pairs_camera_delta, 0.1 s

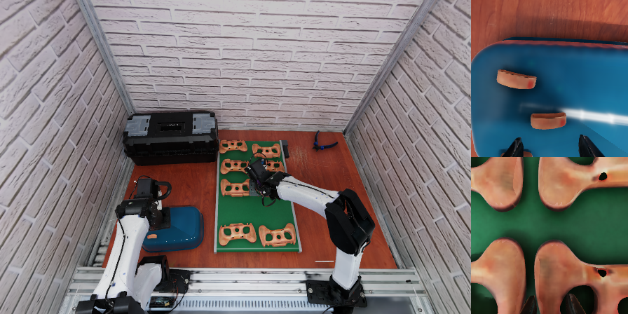R 100 132 951, -5 14 99, 100 2 5, 24. L -273 237 801, -7 41 91, 99 -11 12, 42. Camera 900, 4 -60 -80

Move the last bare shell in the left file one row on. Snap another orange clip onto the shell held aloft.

R: position x=-4 y=-6 z=-53 rotation rx=+0.5 ry=-0.8 rz=-0.7 grip=+5 | L: grip=-1
